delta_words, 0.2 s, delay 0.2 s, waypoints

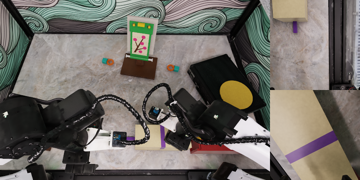R 134 584 139, -21 98 8, 48 3 87, 59. L -100 485 81, 31 95 0, -2 1 -100, 94. Camera 708, 1 88 47, 100 -1 0

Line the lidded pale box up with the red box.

R right 30 up 17 near 3 tipnear 2 cw 18 tipright 2 close 13 L right 33 down 22 away 17 tipaway 0 open 1
